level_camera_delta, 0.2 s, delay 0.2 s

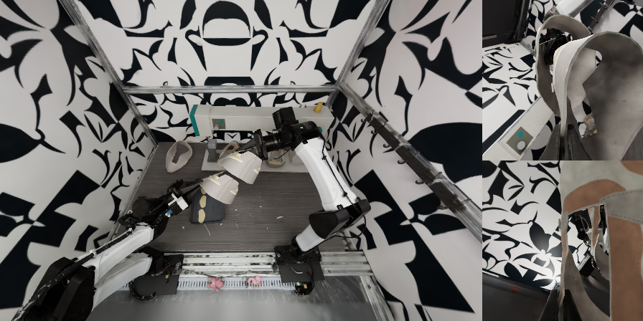R -3 385 348, -96 25 -14, 26 57 -78, 5. L -149 489 279, 88 -31 37, 46 76 -46, 5. Camera 802, 0 78 62, 100 -1 0

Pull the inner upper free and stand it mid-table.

R502506508498499499495 L498505490500503502495
